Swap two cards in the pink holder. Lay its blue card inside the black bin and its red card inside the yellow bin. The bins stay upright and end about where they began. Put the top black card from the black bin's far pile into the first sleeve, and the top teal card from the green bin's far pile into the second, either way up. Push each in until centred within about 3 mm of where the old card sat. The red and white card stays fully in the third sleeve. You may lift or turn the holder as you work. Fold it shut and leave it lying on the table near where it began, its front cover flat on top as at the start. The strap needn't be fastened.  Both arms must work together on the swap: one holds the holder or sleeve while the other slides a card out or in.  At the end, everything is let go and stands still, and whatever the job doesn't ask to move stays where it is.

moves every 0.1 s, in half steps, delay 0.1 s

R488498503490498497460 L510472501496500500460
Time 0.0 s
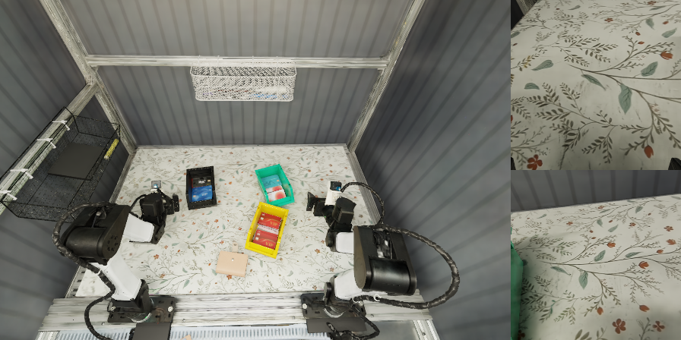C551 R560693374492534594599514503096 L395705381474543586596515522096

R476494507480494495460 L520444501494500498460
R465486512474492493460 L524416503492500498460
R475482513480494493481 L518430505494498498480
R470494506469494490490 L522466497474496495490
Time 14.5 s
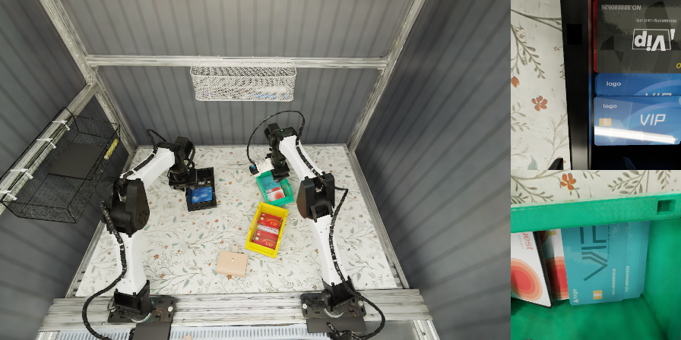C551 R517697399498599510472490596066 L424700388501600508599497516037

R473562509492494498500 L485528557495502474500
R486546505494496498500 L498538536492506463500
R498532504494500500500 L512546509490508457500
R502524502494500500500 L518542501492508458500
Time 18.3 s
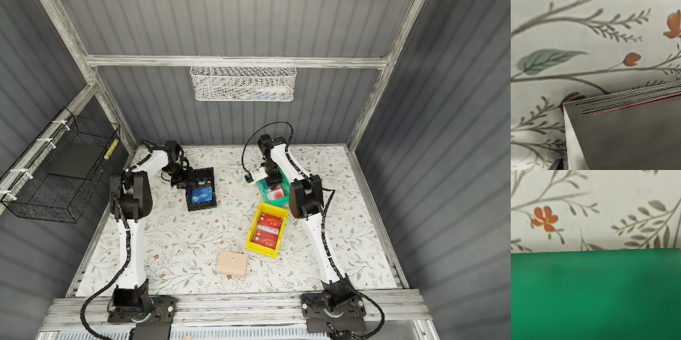C551 R512713401500600504470496595061 L425715399537593506592463515037

R500506498498500500495
R500506496498500500495
R500506494496500500495
R502506494496500498495
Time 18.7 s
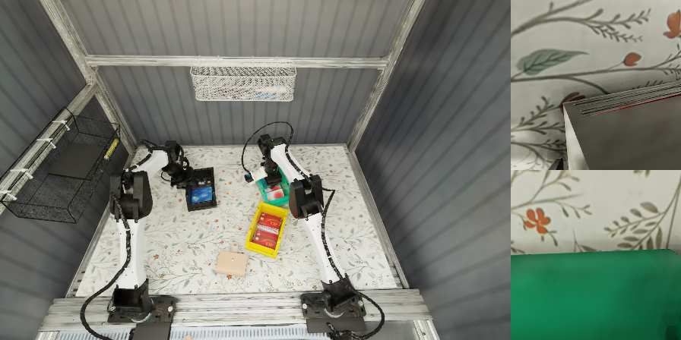C551 R512713402499600505470495595055 L425715399537593506592463515037

R502506492
R502504492
R502504492
R504504492496500498509
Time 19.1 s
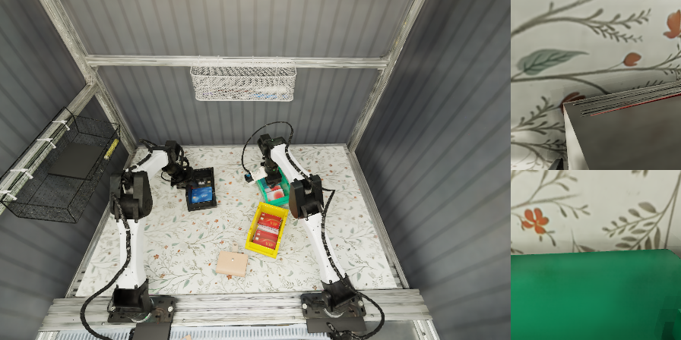C551 R512713402499600505470495595053 L425715399537593506592463515037

R504504492
R504504492
R502504494
R502504494
R502504494
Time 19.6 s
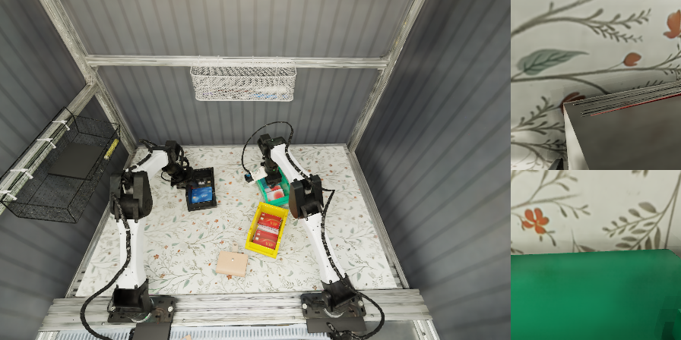C551 R512713402499600505470495595053 L425715399537593506592463515037

R504504494
R504504494
R504504494
R502504494
R502504494
R502492492 L503502490
R505482488 L503504482
R507462482500500500500 L503504476
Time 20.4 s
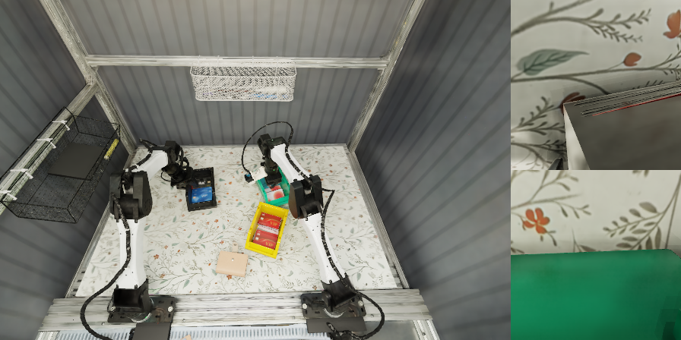C551 R512713401500600505470496595053 L425716399538592506591461515037

R507442480 L502502470
R507414476510500503500 L502502464494500506500
R505388488520500507500 L502502458492500506500
R500382504526502509500 L500502462492502508500
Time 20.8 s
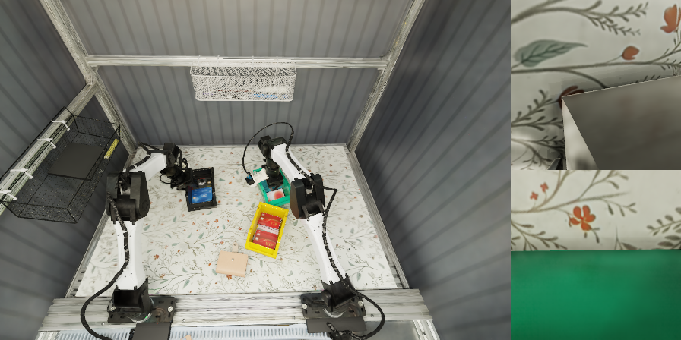C551 R514712395502600498470503595054 L425716398540591509590459515038

R487364519535504512500 L500502464492502508500
R477358523539508512500 L500502470492502508500
R460378506533524512500 L500502470492502508500
R444396493530538510500 L500502470490502507500
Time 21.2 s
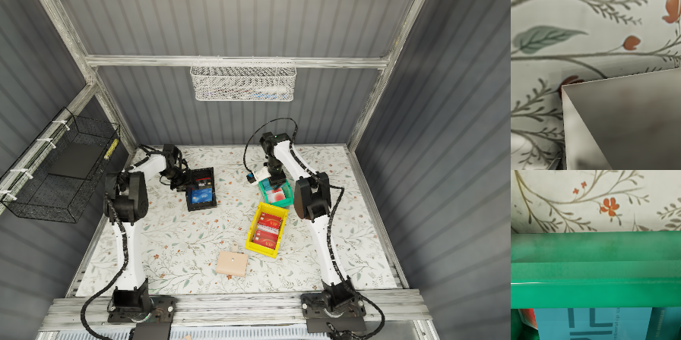C551 R515702392501600500472500596054 L426716397540591510590459515038

R429418480524548507500 L500494472490502507500
R421432476522554509500 L500486472490502507500
R421436476520558509500 L495476474489502511500
R431434480519562511500 L493464474491502518500
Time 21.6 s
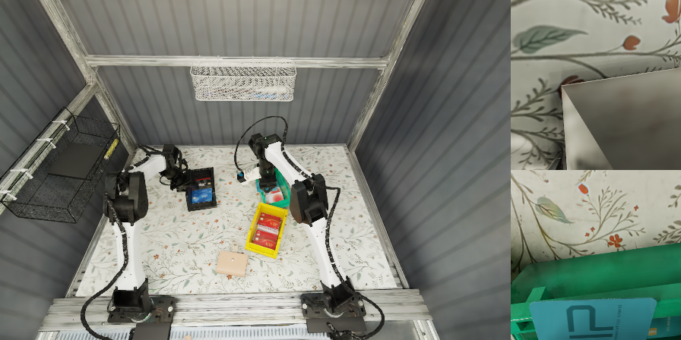C551 R506699385504600501491500600054 L426716396540591510590459515038

R433436482519564513500 L487440475494500532500
R425436482519564513500 L479416483502498544500
R423442484521558515500 L477388485507498550500
R425452486519554515500 L479362487513498549500
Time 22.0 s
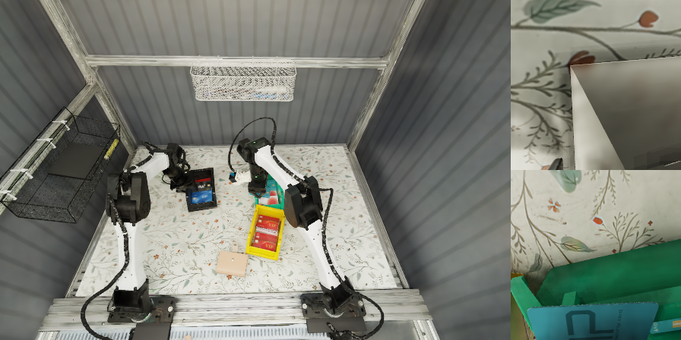C551 R498698379508600499519500598053 L424715393527596504595473516038

R438462495517546515500 L482350497520496541500
R446474499517550515500 L490360507522484529528
R444486501515554515500 L495380512521470519528
R440504499515558515500 L501406514517456511515
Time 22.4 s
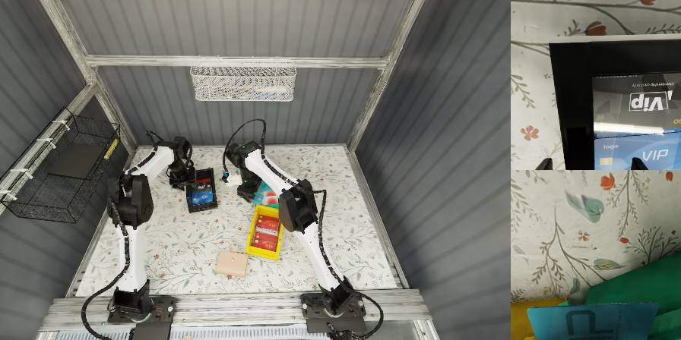C551 R491697373508600497541499591053 L423705390507600504598493517058

R434518498515560517500 L509420515516446503500
R434534500513560517500 L513428519516442499500
R432552492507560518500 L517434519514440497500
R433570482501558518500 L519440521514438497500
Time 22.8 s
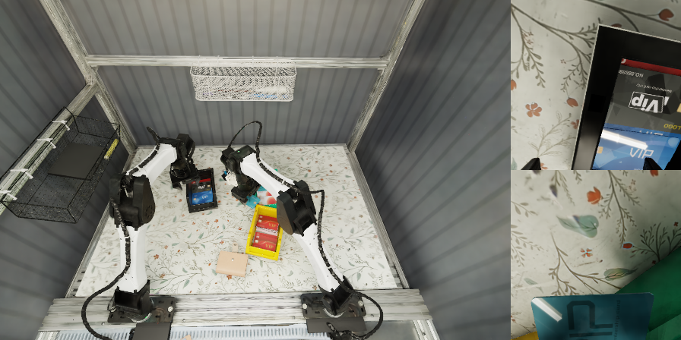C551 R487699372508600501564494577054 L424701390501600504592497540065

R437588474493558516500 L521448519512438495500
R455600473489544511500 L519458515510438495500
R479604477486530505500 L519460515508438494500
R486566507502518506500 L519458517510438497500
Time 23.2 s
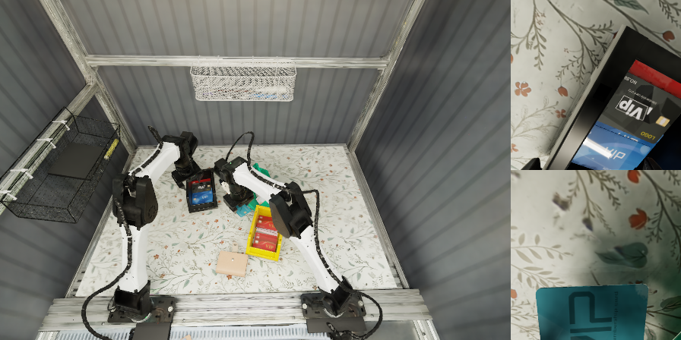C551 R480712365506600494579499561054 L426700391500600505577497564065

R468514538517510517500 L523456517510438495500
R466510542521506517500 L527458516510438493500
R468518542521504517500 L529458516510438493500
R468516542521504515500 L529460516510438493500
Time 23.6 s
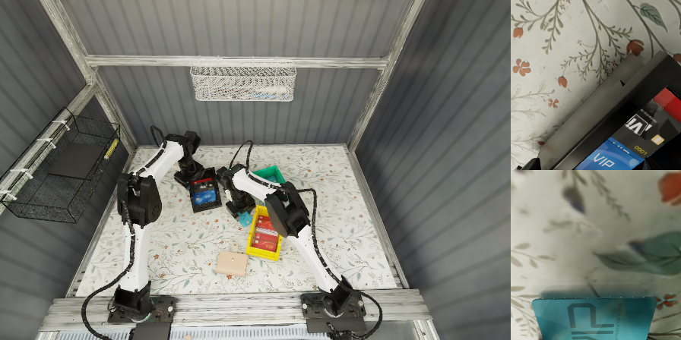C551 R481717362508599489582500558053 L428700391497600504555498584065

R468516542521504515500 L529460516510438493500
R470516542519504515500 L529460516508438492500
R468516542519504515500 L529460516509438490500
R468516542519502515500 L535462516511438489500
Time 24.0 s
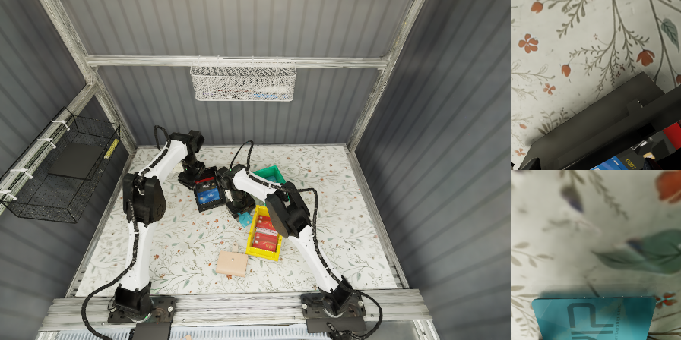C551 R481717362507599490582500557053 L429700392494600502529500596065

R468516542519502515500 L543462514511440487500
R468516542519500513500 L553462517513440485500
R468516542519498513500 L561464517513440483500
R468516542519496513500 L559466519515454481500
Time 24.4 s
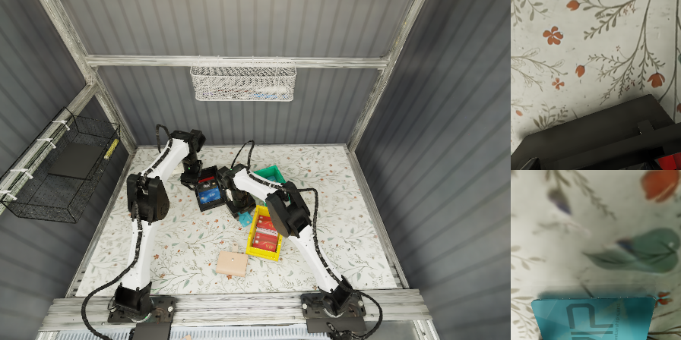C551 R482717362506599489585500553053 L429699392490600499501501600065

R468516540519494513500 L555470519515470481500
R468516540519494513500 L543474514513486483500
R468516540519494513500 L527472514511492489500
R468516540519494513500 L515470513511494491500
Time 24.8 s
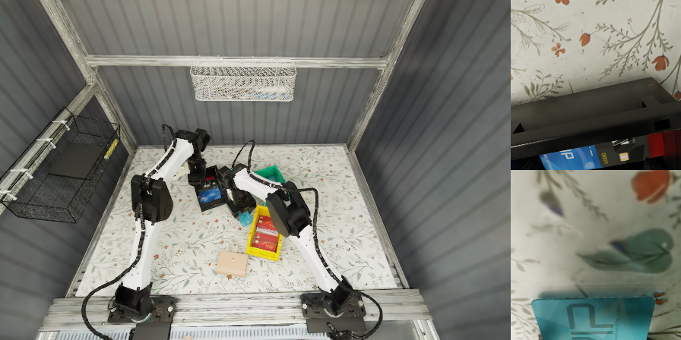C551 R482717363506599489585500553053 L435699393495600501487499599065

R468516540519494513500 L511468511510496493500
R468516540519494513500 L509466511510498495500
R468516540519494513500 L508466508510500495500
R468516540519494513500 L506468506508500496500
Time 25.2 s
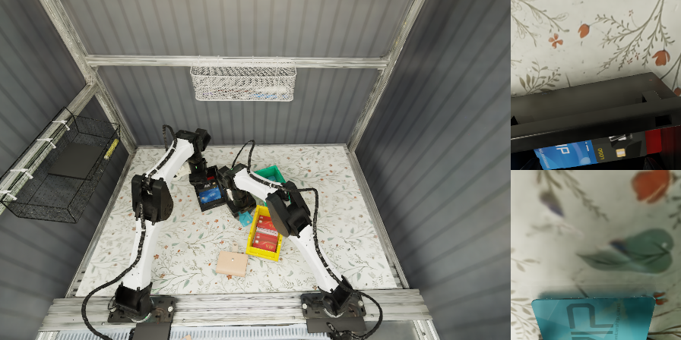C551 R482717363506599489585500553053 L436699393497600502484498599065

R468516540519494513500 L502474502506502498500
R468516540519494513500 L502476502
R468516540519494513500 L500480500
R468516540519494513500 L500484498
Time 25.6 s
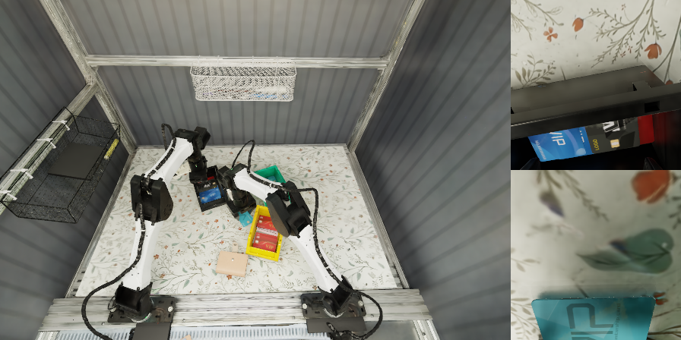C551 R482717363506599489585500553053 L437697394499600504484496599065

R468516540519494513500 L498494498
R468516540519494513500
R468516540519494513500 L498504498
R468516540519494513500 L498506498
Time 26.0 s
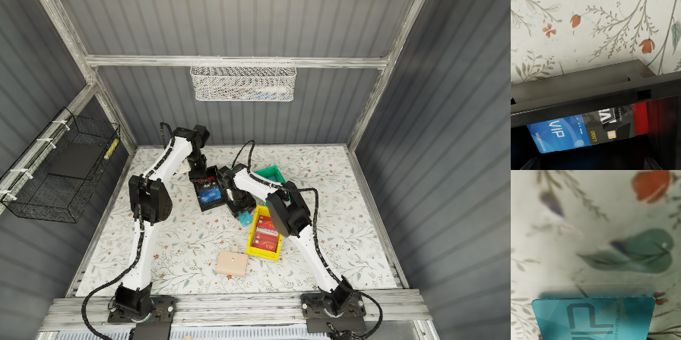C551 R482717363506599489585500553053 L437695394499600506484494599065

R468516540519494513500 L498506498
R468516540519494513500 L498506498
R468516540519494513500 L498506498
R468516540519494513500 L498506498
R468516540519494513500 L498506498
R468516540519494513500 L498504500
R468516540519494513500 L498506500
R468516540519494513500 L498504500
R468516540519494513500 L498504500
R468516540519494513500 L498504500
R468516540519494513500 L496504494498516502495
R468516540519494513500 L497502488498532504495
R468516540519494513500 L495502484498546504494
R468516540519494513500 L495494482502554504494
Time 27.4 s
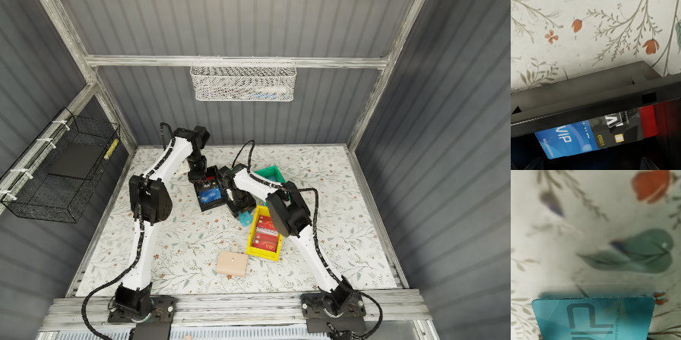C551 R482717363506599489585500553053 L436697393498600503493497600061

R468516540519494513500 L497480488506558502494
R468516540519494513500 L498472492510560501494
R468516540519494513500 L500474494510560501494
R468516540519494513500 L499482490508562502494
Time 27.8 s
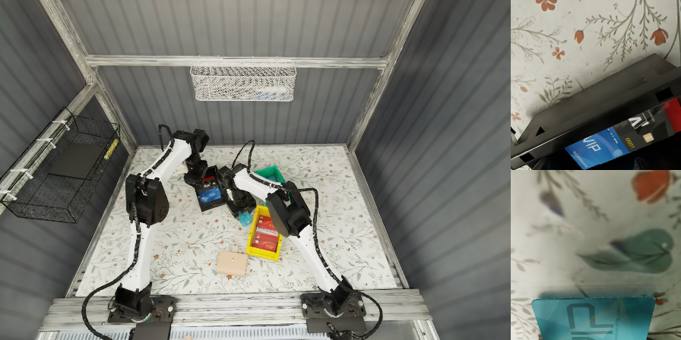C551 R482717363506599489585500553053 L435697389497600501519499598052

R468516540519494513500 L498484492506562502494
R468516540519494513500 L498486492506562502494
R468516540519494513500 L496484492508562502494
R468516540519494513500 L497484490508562502494
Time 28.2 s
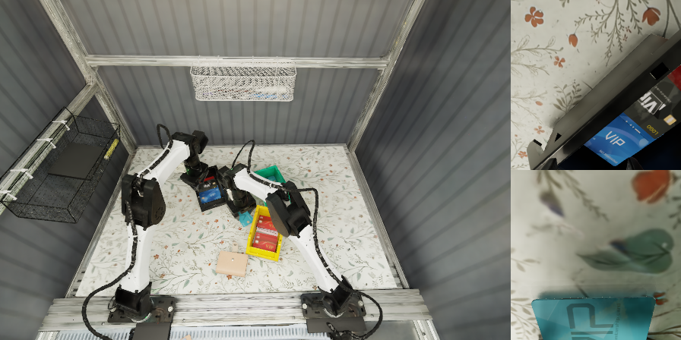C551 R482717363506599489585500553053 L434696386497600501547501588044

R468516540519494513500 L496482492508562502495
R468516540519494513500 L498482494510562503500
R468516540519494513500 L498484492508562502500
R468516540519494513500 L498484492508562502500
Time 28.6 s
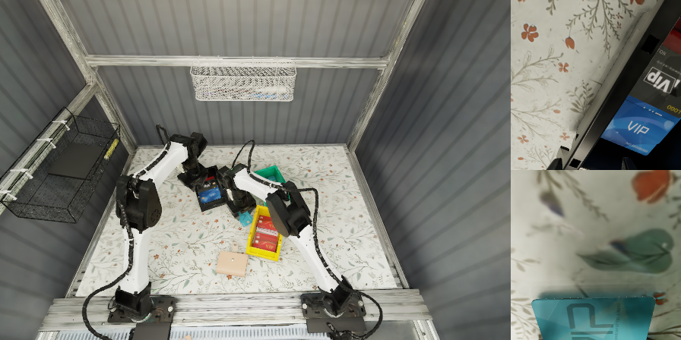C551 R482717363506599489585500553053 L433696383496600501571502571039

R468516540519494513500 L498484494508560502500
R468516540519494513500 L498486494508560502500
R468516540519494513500 L498500498508548502500
R468516540519494513500 L500508502508534500500
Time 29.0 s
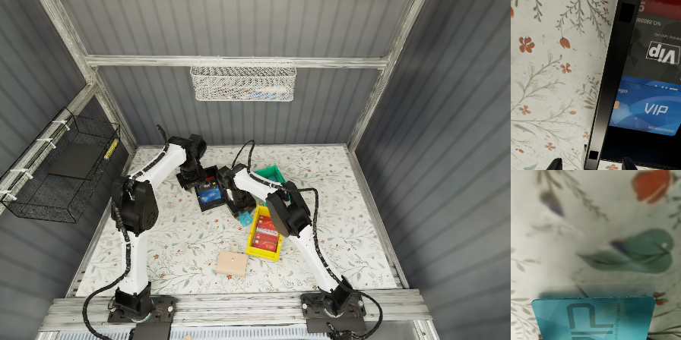C551 R482717363506599489585500553053 L433695381496600501588503548039

R468516540519494513500 L502512506508522498500
R468516540519494513500 L503510510510512499500
R468516540519494513500 L503506512510506497500
R468516540519494513500 L503506512512502497500
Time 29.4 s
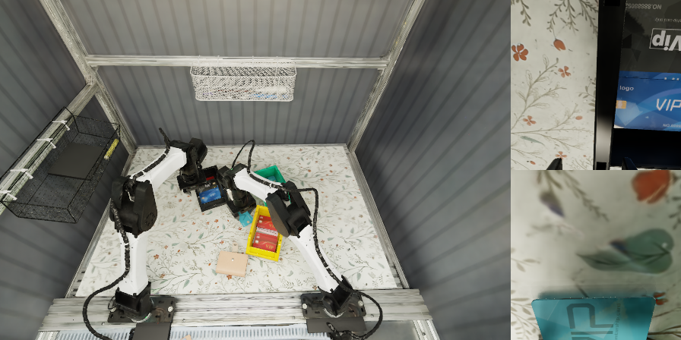C551 R482717363506599489585500553053 L432699380495600501593504538039

R468516540519494513500 L503504512512502497500
R468516540519494513500 L503506512510500497500
R468516540519494513500 L505500514510500497500
R468516540519494513500 L505494512510500497495
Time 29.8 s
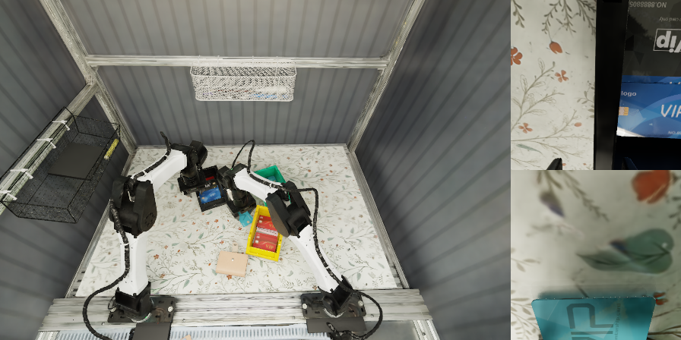C551 R482717363506599489585500553053 L432701380496600502593504537039

R468516540519494513500 L503494510508500498495
R468516540519494513500 L502494508508500498494
R468516540519494513500 L504492508508500498494
R468516540519494513500 L502492508508500498494
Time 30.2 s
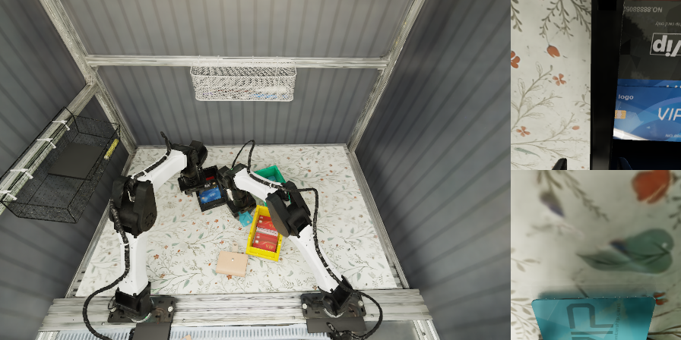C551 R482717363506599489585500553053 L433702380496600503593503537032

R468516540519494513500 L502492506506500498494
R468516540519494513500 L502492506506500498494
R468516540519494513500 L502494504504500498494
R468516540519494513500 L500498500500500500494
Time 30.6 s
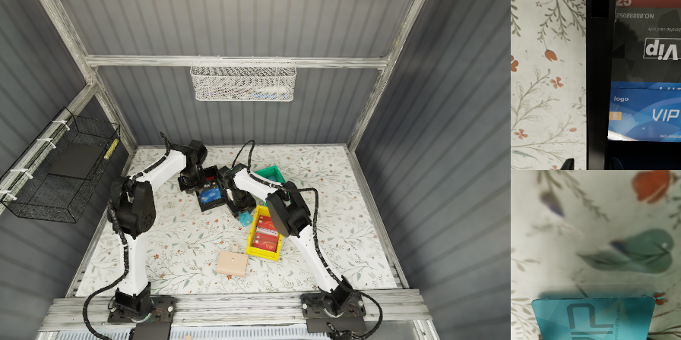C551 R482717363506599489585500553053 L433701381497600506593501537023

R468516540519494513500 L500502500498500500494
R468516540519494513500 L500502498498500500494
R468516540519494513500 L500502498498500500494
R468516540519494513500 L500502498498500500494
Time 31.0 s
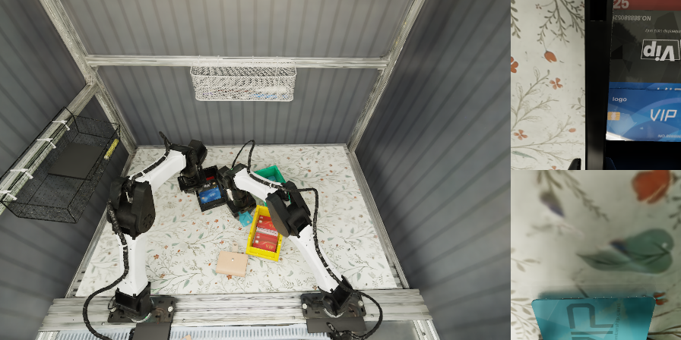C551 R482717363506599489585500553053 L433700381497600506593501537015

R468516540519494513500 L500502498498500500495
R468516540519494513500 L498502498498500500495
R468516540519494513500
R468516540519494513500
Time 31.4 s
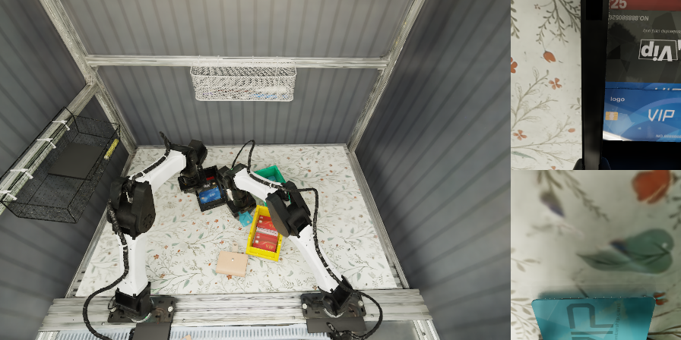C551 R482717363506599489585500553053 L433700381497600506593501537010

R468516540519494513500
R468516540519494513500 L500502498498500500507
R468516540519494513500
R468516540519494513500
R468516540519494513500
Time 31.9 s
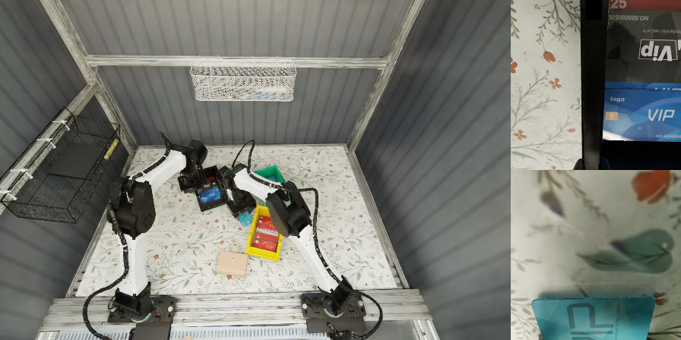C551 R482717363506599489585500553053 L433700381497600506593501536010

R468516540519494513500
R468516540519494513500
R468516540519494513500
R468516540519494513500
R468516540519494513500
R468516540519494513500
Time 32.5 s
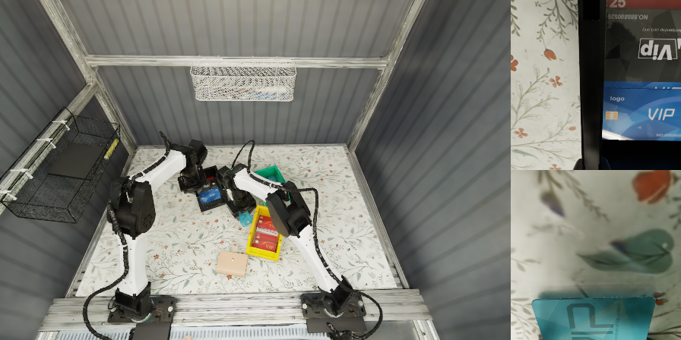C551 R482717363506599489585500553053 L433700381497600506593501536010

R468516540519494513500
R468516540519494513500
R468516540519494513500
R468516540519494513500
R468516540519494513500
R468516540519494513500
R468516540519494513500
R468516540519494513500
R468516540519494513500
R468516540519494513500
R468516540519494513500
R468516540519494513500 L488502501502510500500
R468516540519494513500 L474502503502518500500
R468516540519494513500 L462502500500528500500
R468516540519494513500 L452502497500532500500
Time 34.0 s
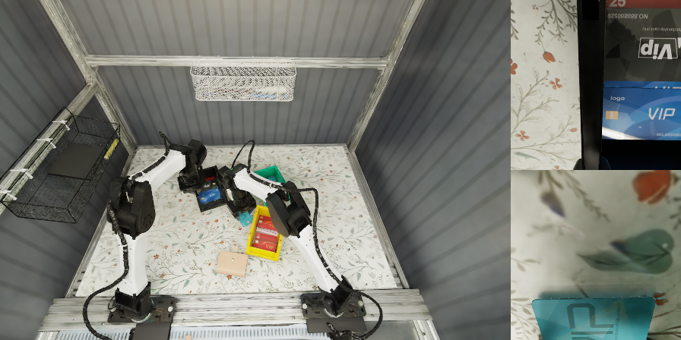C551 R482718363506599489585500553053 L432700381498600506595500532010

R468516540519494513500 L460502496500526502500
R468516540519494513500 L460502494502524502500
R468516540519494513500 L462500492502522504500
R468516540519494513500 L464502492502520504500
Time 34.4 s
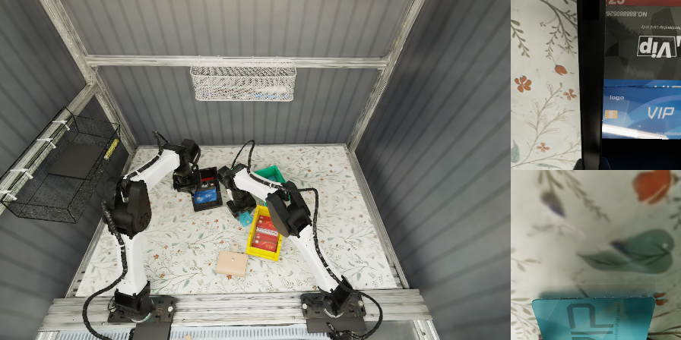C551 R482718363506599489585500553053 L428700382500600506598499520011

R468516540519494513500 L470500492500514504500
R468516540519494513500 L478500493500508504500
R466512538519498513500 L482500491
R464510536519500513500 L484500491
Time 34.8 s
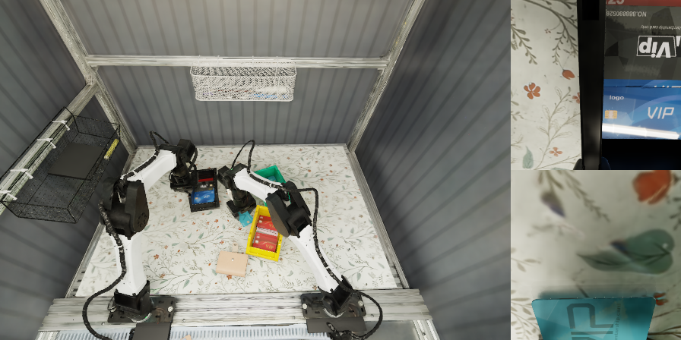C551 R482718363506599489585500553053 L426700382500600506599499514010

R462504534519504513500 L484500491500502502528
R460500532519508513500 L484500491500502502528
R458496532519510513500 L486498495502500502516
R456492530519512513500 L496488504
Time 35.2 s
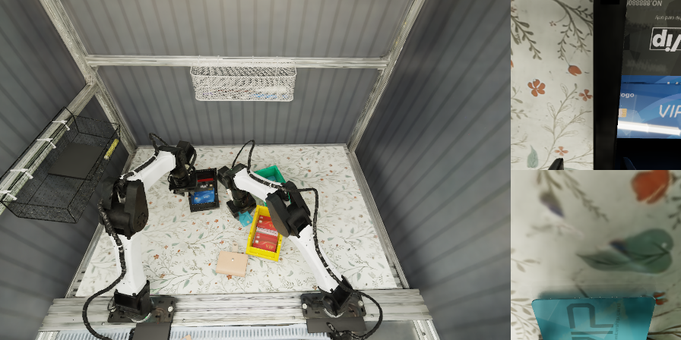C551 R482717363506599489585500552053 L424702380499600503599500513037

R456494532519510513500 L502484506506500500500
R456494532519506515500 L504484506506500500500
R456494534521502515500 L504488504
R456494534521500515500 L504494504
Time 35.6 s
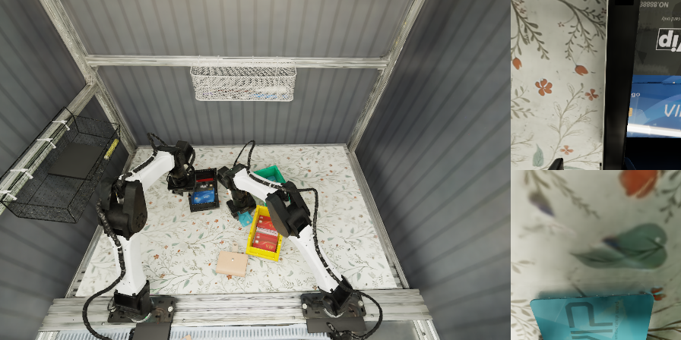C551 R482717362507599489588499548053 L423701380498600505599501513037

R456494534521500515500 L504498502
R456494534519500515500
R456494534519500515500
R456494534521500515500
R456494534521500515500
R456494534521500515500
R456494534519500515500
R456494534519500515500
R456488534521498515500 L501502522502500496500
R456484534521498515500 L502504542502500492500
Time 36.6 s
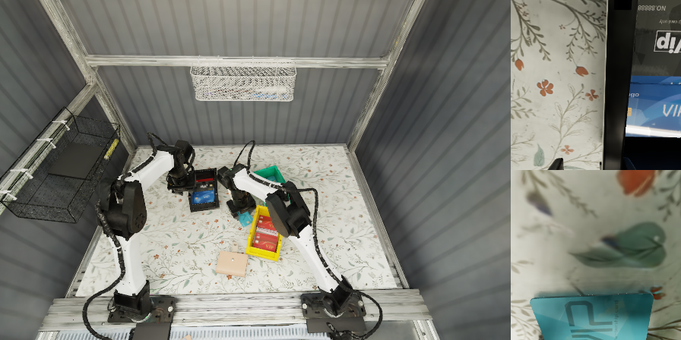C551 R482717362507599489588499548052 L423700381498600506599501513037

R456478534521498515500 L501508558501500490500
R456474534519498515500 L501524556495502488500
R456470534519498515500 L497540546489502487500
R456466534519498515500 L498542538487504487500
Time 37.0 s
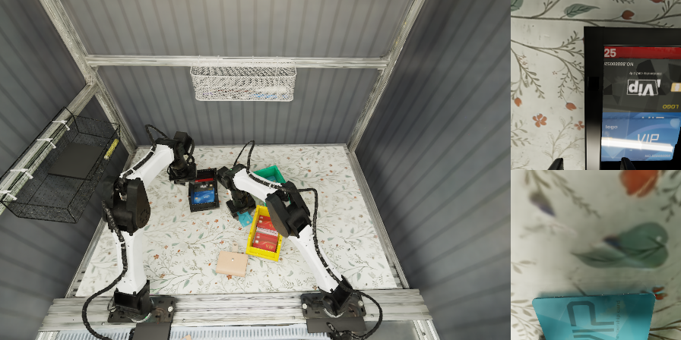C551 R481717362507599489588499548052 L424697392502599513599496514037

R460466534519500515500 L504544534487504481500
R462468534521500515500 L508550531485506475500
R464468536521500515500 L511562515484506467500
R464468536521500515500 L514572505482506461500
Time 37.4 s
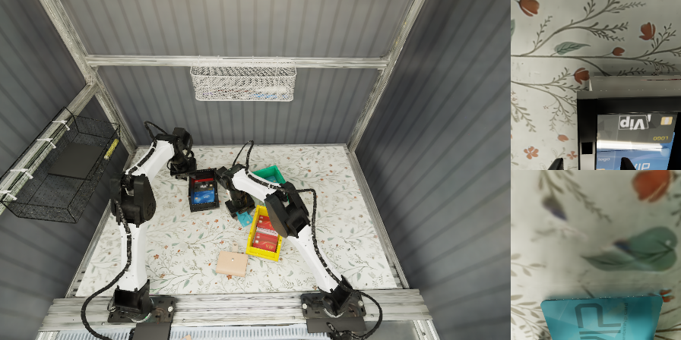C551 R481717362507599489588499548052 L424700400510599513598488514037

R464468534521500515500 L518572493484508461500
R464468534519500515500 L524566495488508463500
R470468532517500513500 L522556493490508471500
R480470527513500511500 L522556493491508475500
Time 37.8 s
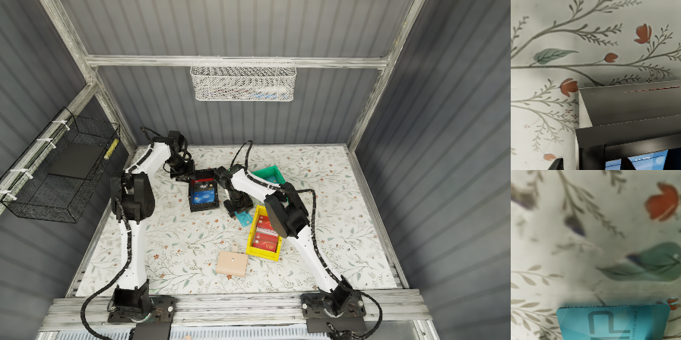C551 R478717364504600493588500548052 L425705401525596509596474514037

R491478518510500507500 L519556491491506477500
R500484508506500502500 L513554489489504481500
R502484504 L509550488491504485500
R504488500 L507544490491504489500
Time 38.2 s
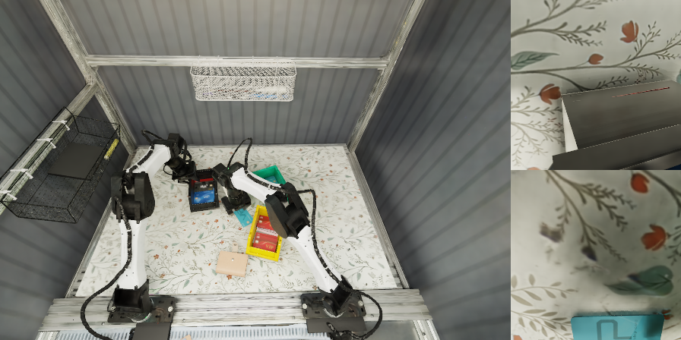C551 R475715366500600498588501548052 L428708401532594508593467513037

R504496498 L505548488490504491500
R506502496 L505550488490504491500
R506506496 L503556488490504493500
R506508496 L503562486490502493500
